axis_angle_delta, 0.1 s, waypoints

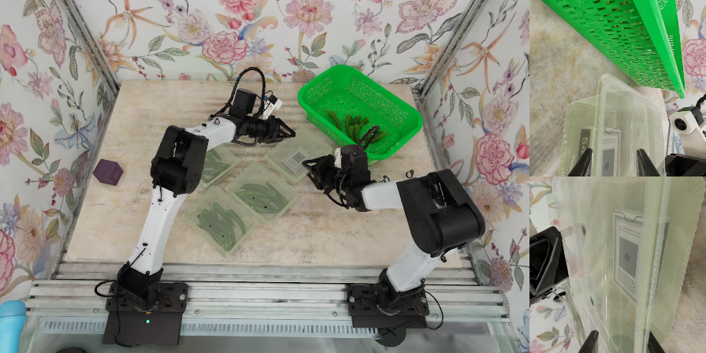R 367 -117 67, 61 61 -51, -37 -36 -86, 32. L 487 -65 67, 4 -92 -38, -34 -37 87, 32. Camera -148 13 885, 51 0 -86, 1 -100 1

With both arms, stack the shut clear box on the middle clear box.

right position: -0.1 0.1 -0.4; rotation: -0.72 0.29 0.63 0.3; gripper: 2.4
left position: -0.2 0.0 -0.2; rotation: 0.94 0.11 -0.31 0.8; gripper: 2.4
